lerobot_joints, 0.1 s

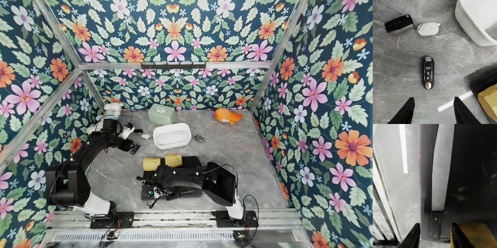R joints 73 113 82 -70 7 -27, 115 -9 48, 4 -22 -97, 98 17 0, 41. L joints 1 90 66 -42 14 25, 367 275 115, 40 -23 -89, -46 -89 2, 52. Camera -112 -63 889, 63 0 -78, -1 -100 -1
{"right_j1.pos": 72.7, "right_j2.pos": 113.1, "right_j3.pos": 81.9, "right_j4.pos": -70.1, "right_j5.pos": 6.8, "right_j6.pos": -26.6, "right_grip.pos": 44, "left_j1.pos": 1.0, "left_j2.pos": 90.1, "left_j3.pos": 66.0, "left_j4.pos": -41.7, "left_j5.pos": 13.8, "left_j6.pos": 25.3, "left_grip.pos": 56}

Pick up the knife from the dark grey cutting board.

{"right_j1.pos": 72.8, "right_j2.pos": 114.9, "right_j3.pos": 80.6, "right_j4.pos": -68.4, "right_j5.pos": 7.2, "right_j6.pos": -26.4, "right_grip.pos": 43, "left_j1.pos": 1.3, "left_j2.pos": 87.2, "left_j3.pos": 66.0, "left_j4.pos": -44.3, "left_j5.pos": 14.0, "left_j6.pos": 25.6, "left_grip.pos": 56}
